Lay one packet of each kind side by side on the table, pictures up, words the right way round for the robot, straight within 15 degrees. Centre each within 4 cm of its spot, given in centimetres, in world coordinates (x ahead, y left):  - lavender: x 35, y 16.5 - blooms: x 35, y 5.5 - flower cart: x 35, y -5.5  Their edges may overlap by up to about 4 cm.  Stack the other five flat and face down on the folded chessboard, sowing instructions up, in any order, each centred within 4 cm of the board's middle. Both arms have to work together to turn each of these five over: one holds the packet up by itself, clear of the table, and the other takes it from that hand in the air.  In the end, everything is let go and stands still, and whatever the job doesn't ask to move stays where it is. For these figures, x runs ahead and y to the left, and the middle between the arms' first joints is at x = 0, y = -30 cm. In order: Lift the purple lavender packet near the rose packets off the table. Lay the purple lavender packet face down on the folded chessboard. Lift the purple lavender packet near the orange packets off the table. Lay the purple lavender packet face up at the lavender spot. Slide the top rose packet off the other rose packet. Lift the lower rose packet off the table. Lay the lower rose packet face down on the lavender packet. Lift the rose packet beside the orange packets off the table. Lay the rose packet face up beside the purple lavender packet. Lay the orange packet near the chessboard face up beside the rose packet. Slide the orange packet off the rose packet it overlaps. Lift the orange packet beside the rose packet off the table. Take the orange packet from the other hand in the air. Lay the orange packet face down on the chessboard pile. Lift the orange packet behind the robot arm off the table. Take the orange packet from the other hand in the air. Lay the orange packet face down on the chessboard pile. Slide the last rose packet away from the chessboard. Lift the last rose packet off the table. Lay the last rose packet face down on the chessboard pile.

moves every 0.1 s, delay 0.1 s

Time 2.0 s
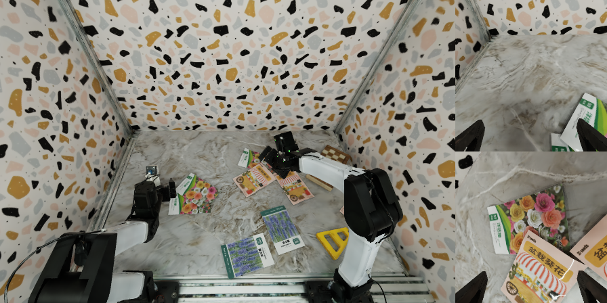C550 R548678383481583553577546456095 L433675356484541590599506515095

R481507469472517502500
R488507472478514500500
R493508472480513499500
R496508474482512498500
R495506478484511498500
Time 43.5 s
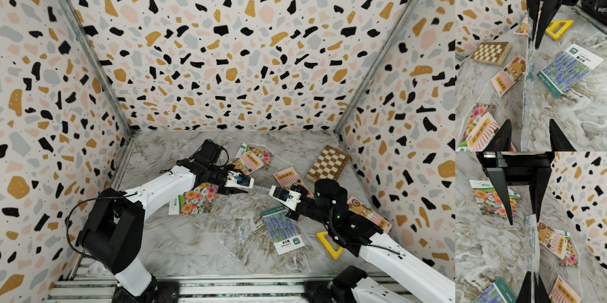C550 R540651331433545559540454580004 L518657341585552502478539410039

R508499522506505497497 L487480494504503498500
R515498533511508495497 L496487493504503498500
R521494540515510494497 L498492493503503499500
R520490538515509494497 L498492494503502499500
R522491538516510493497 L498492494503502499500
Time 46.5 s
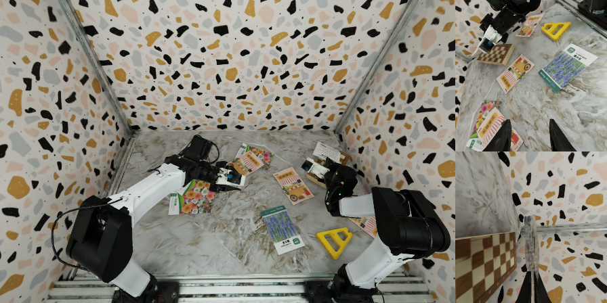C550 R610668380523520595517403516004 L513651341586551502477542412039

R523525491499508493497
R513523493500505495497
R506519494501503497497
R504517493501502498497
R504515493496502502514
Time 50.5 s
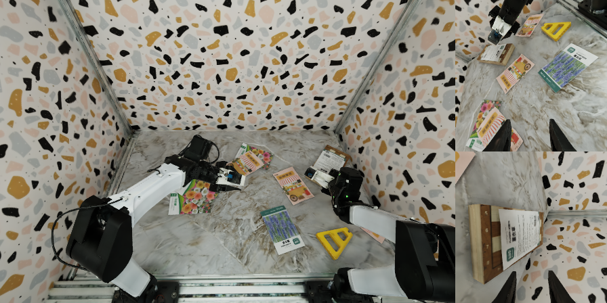C550 R609671365526547585530413539034 L513651341586551503478542412039

R469508500493500515540
R462514497490501519522
R472515495490501516512
R473520490487503517500
R470523486485504518500
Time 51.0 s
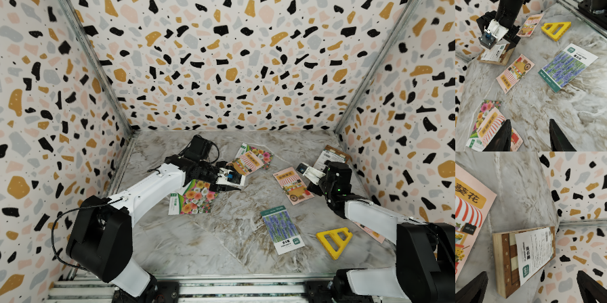C550 R598671366517555582543421544094 L513651341586551503478542412039

R472520488487503515500
R469522485486503515500
R468525481483505516500
R472523483485504514500
R471524480483505514500
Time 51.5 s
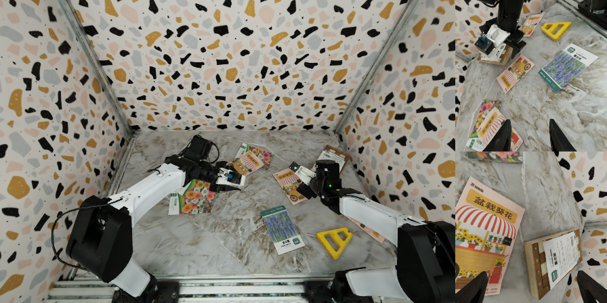C550 R585674363508567574558437551094 L513651341586551503478542412039

R471527475481507514500
R473526477482506512500
R472525473481507511500
R473525469479509511500
R476523471481508509500
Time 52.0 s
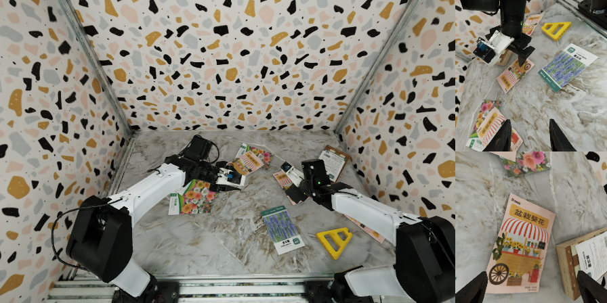C550 R573678357501578562570455556094 L513651341586551503478542412039

R477522467480510508500
R477523462478511507500
R480521465480510505500
R482520461479511504500
R484519457477513503500
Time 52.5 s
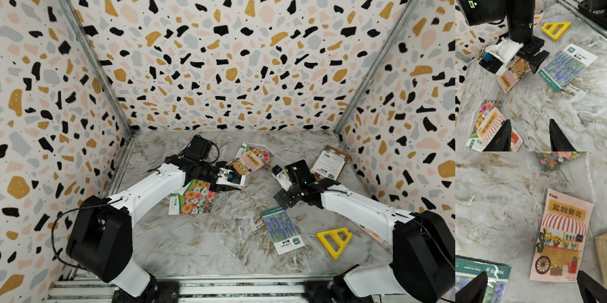C550 R562680347497588547579473555094 L513651341586551503478542412039

R486518460479512502500
R487516457479513500500
R489516452478515498500
R492515456480513497500
R496514458481513495500
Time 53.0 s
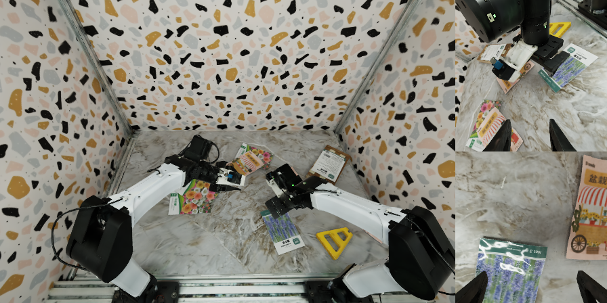C550 R554682335499595530587486548094 L513651341586551503478542412039

R501513461482513494500
R501512463484512493500
R502511466485510494500
R504510472487508494500
R505510475489507494500
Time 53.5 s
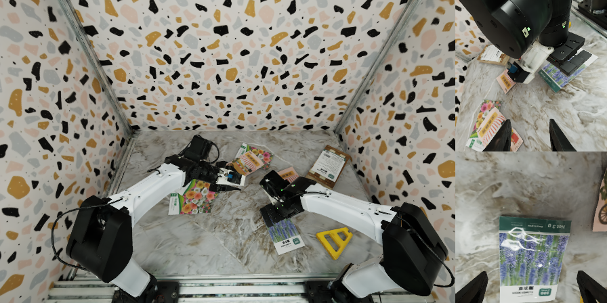C550 R550683325505598517592489538094 L513651341586551503478542412039

R505510478490506494500
R505511479490504494500
R505511480490504494500
R505510481491504494500
R505510481491504494500
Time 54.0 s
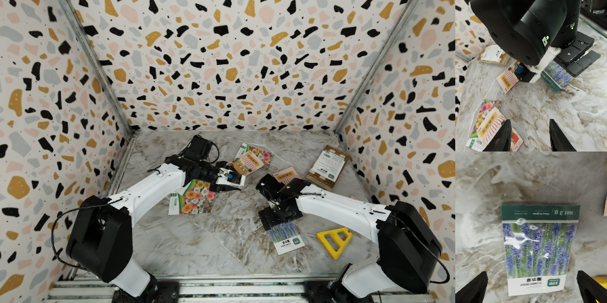C550 R549684321508599512594488532094 L513651341586551503478542412039

R506509483492502495500
R507508486493501495500
R507507488493500495500
R507507489493500496500
R507507489494500496500
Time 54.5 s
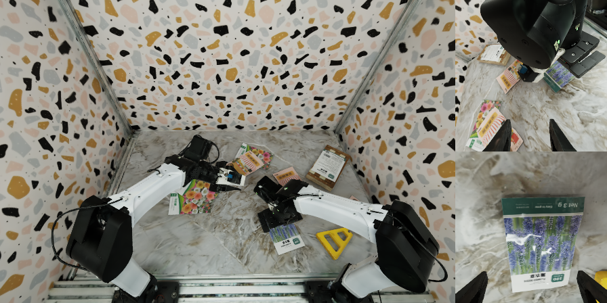C550 R549684319510599510595488530094 L513651341586551503478542412039

R507508490494500496500
R506507491495500496500
R505505493496499497500
R503503495497499498500
R502501497
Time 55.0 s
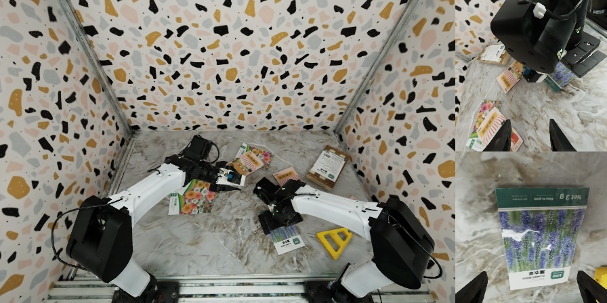C550 R550686317513599505594486530094 L513651341586551503478542412039

R501501498
hold
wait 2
R500512500
R500524500500501500500
R500530501
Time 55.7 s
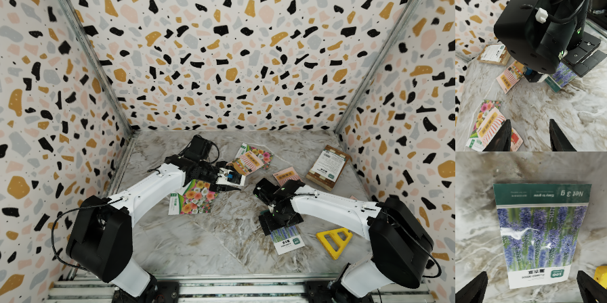C550 R550686317513599504594486530094 L513651341586551503478542412039

R499530502
R496521505503500502500
R495516506504500503500
R495510506503500503500
R497509504503500502500
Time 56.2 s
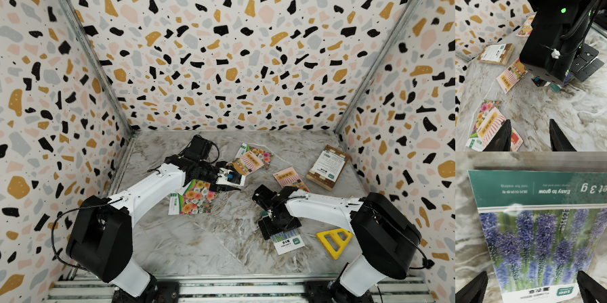C550 R551695315516599502594485531094 L513651341586551503478542412039

R497509504503500502500
R497509504503500502500
R498508505503500502500
R500508505503500502500
R504508506503500502500
R508508508502501502500
R511508508
R513507508
R515506509503501499500
R517506509504501499500
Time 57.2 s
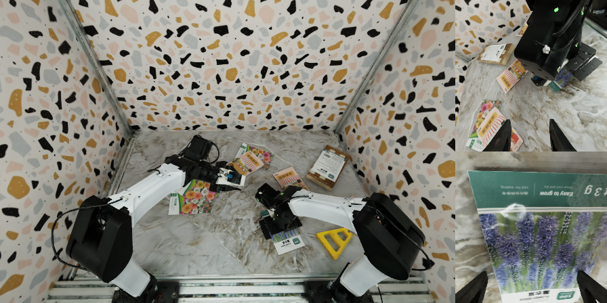C550 R552696316511599500594490532095 L513651341586551503478542412039

R519506509504501499500
R518505508504501498500
R515505508503500498500
R514506507503500499500
R512506506502500500500
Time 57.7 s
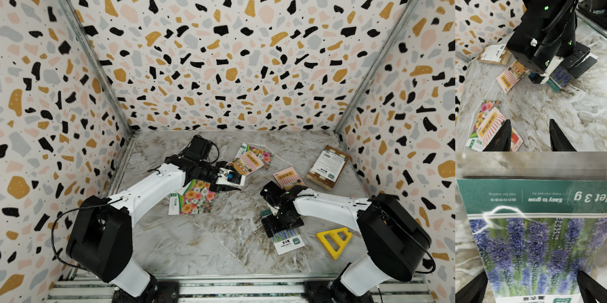C550 R553696317506600500595494531095 L513651341586551503478542412039

R511506504502501501500
R510506504501501501500
R508507501501501502500
R507507501
R506507499500500502500
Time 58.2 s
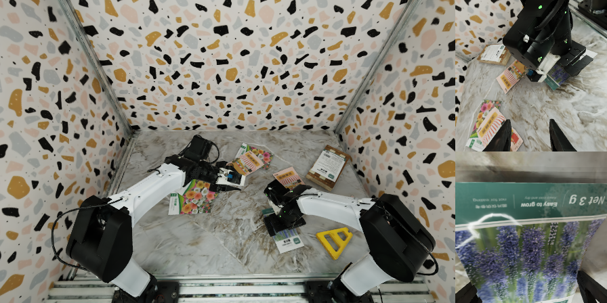C550 R555696318503600500595497531095 L513651341586551503478542412039

R506507499
R506507499
R505507499
R505507499
R505507499
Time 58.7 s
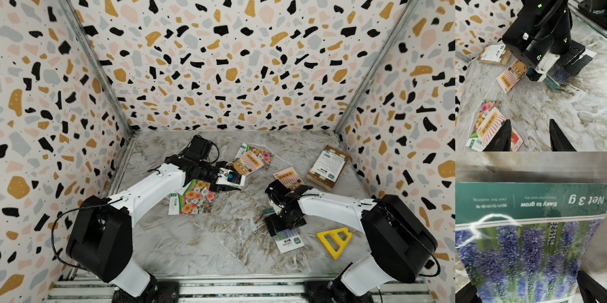C550 R555696318503600501595497531095 L513651341586551503478542412039

R505507499
R505507499
R505507499
R505507499
R505507499
R505507499
R505507500
R505507500
R505505500499501501491
R504503501499501501491
R504503501499501501482 L496499501496498500511
R505503500499501500482 L492497502491496500511
R506502500499501500482 L488497504484492500506
R507502499498501500482 L486495505479489499500
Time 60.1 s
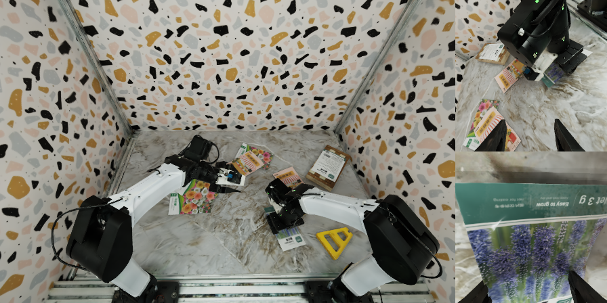C550 R555695319502600502595498531076 L512651340586551502478540411049

R508500498498501500482 L486492506476487498500
R509499497498501500482 L487492505475487498500
R510497497498501500482 L488492504474487498500
R510494497497501500482 L489492505474486497500
R511491498497501500482 L489493504473486497500
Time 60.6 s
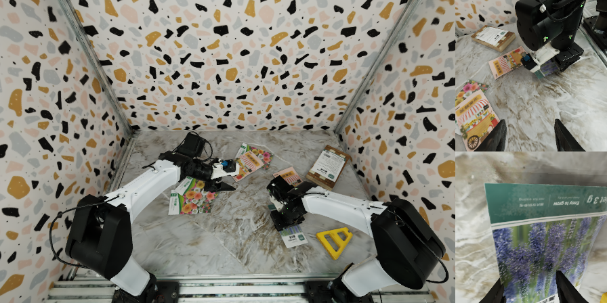C550 R555692320501600503595498531048 L507652342585553502494513401049

R512487498497501500482 L489492504473486497500
R512482498497501500482 L490492505473486497500
R512479498497500500482 L490492505474486497500
R512477497498500500482 L491492505474486497500
R511475497498500500484 L491492505474486497500
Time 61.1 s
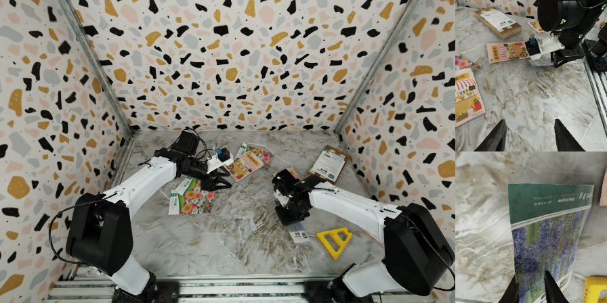C550 R558684321502600502595498530024 L503651343585553501512483402049

R509475497498500501486 L491492505473486497500
R507476497497500502488 L491492505473486497500
R504475497497499503490 L491493505473486497500
R502474497498499504491 L491493505474486497500
R495469503503494506494 L491492505474486497500
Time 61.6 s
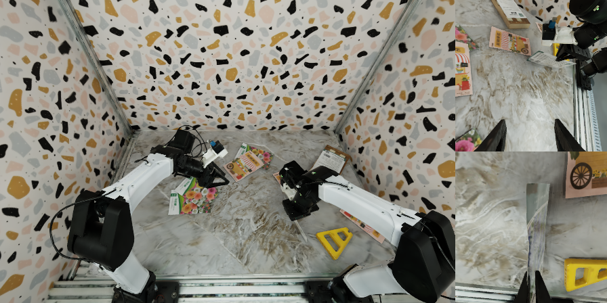C550 R563675322505600502595495530005 L499651344585552501529454416049

R491463511510489507500 L491492505474486497500
R491467513512490507500 L494492504481490497500
R489469517515487506500 L494492504481490497500
R486473519515484505497 L494492504480489497500
R481473524518480504497 L492492505477487496500
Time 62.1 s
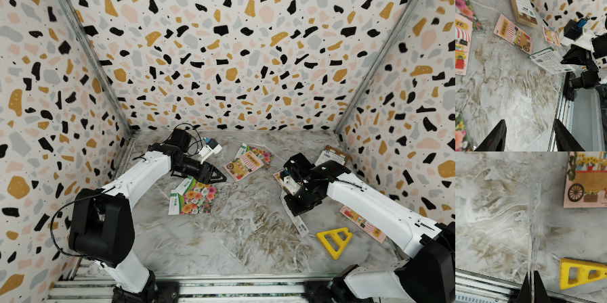C550 R561666324498600509592498540004 L497650344586552500540434436049

R477471528521478505497 L491493506475486496500
R475472531523478504497 L491493506475486496500
R473472532523477504497 L492493506474486496500
R471473533524477503497 L492492506474487496500
R470473533524477503497 L493492506474487496500
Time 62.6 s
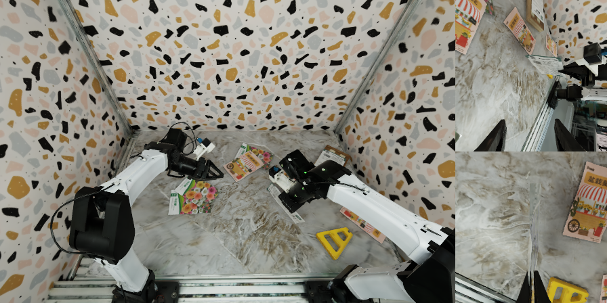C550 R553662330491597523578492562004 L494650346587550500547419466049

R468473532524477502497 L492493505474486497500
R467472532525478502497 L492493504474486497500
R465473532525478502497 L493493505474486497500
R464474531525478501497 L493493506474486496500
R462477530524478500497 L493494506474486496500
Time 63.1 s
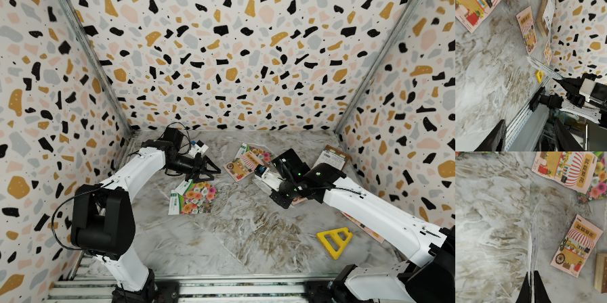C550 R543658336482591538557478579004 L492649347587549500549413500049

R461479529524478500497 L493494506473486496500
R460480527524478499497 L493494506473486496500
R461479526523479499497 L494494506474487496500
R470481521519485500497 L495493504481490496500
R474484520517487500497 L496493504483491497500
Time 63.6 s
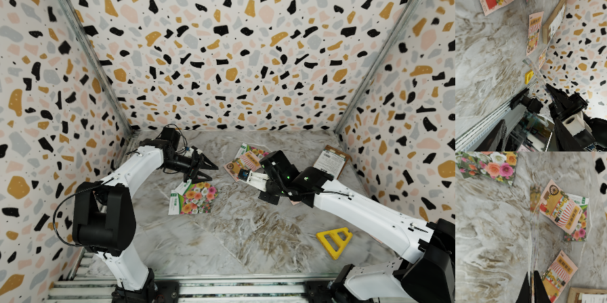C550 R532656341474584548533461586004 L491649349588547500545416532049

R476483519517489501497 L496493504485492497500
R475484517516489501497 L496494504485492497500
R477486515514491501497 L496494504487493497500
R484487513511494502497 L497495504491495497500
R486488512510496502497 L498495504491495497500
